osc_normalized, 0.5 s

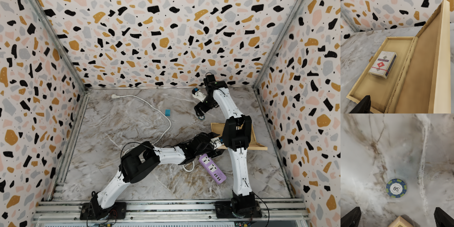R 510 -197 75, 16 13 -98, 63 -78 0, 95. L 299 -259 84, 40 -83 -38, -91 -32 -26, 72. Camera -122 -4 964, 57 0 -82, -1 -100 -1

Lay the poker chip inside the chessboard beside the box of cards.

[0.001, 0.017, -0.077, 0.005, -0.010, -0.187, -0.86, 0.000, 0.000, 0.000, 0.000, 0.000, 0.000, -0.50]
